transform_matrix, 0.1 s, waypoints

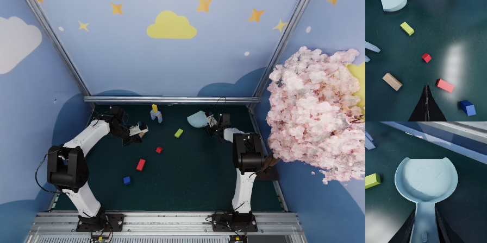R 521 -225 43, 62 40 -67, 54 -84 -1, 32. L 366 163 132, 10 -58 -81, -97 -22 4, 0. Camera -87 -57 894, 61 -1 -79, 0 -100 1
right matrix: 0.568 0.544 0.618 0.521 0.364 -0.839 0.405 -0.225 0.738 -0.005 -0.674 0.043; gripper: 0.032
left matrix: 0.205 -0.974 0.096 0.366 -0.787 -0.222 -0.575 0.163 0.581 0.043 -0.812 0.132; gripper: 0.000

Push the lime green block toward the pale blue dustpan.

right matrix: 0.526 0.626 0.576 0.478 0.419 -0.780 0.465 -0.223 0.740 -0.003 -0.672 0.070; gripper: 0.000
left matrix: 0.189 -0.975 0.112 0.410 -0.797 -0.220 -0.563 0.123 0.573 0.017 -0.819 0.122
